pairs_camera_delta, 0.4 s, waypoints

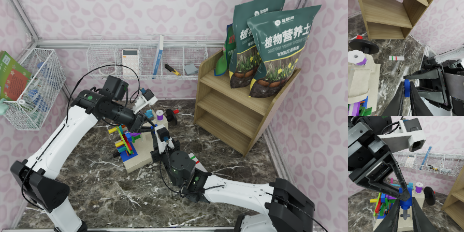R -63 61 710, -44 -71 55, 90 -35 27, 23. L -74 42 706, 80 38 47, 37 30 -88, 10. Camera 879, -1 -64 -77

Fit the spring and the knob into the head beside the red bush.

R: grip=+26 | L: position x=+0 y=+0 z=+1 rotation rx=-0.1 ry=+0.1 rz=+0.0 grip=-10
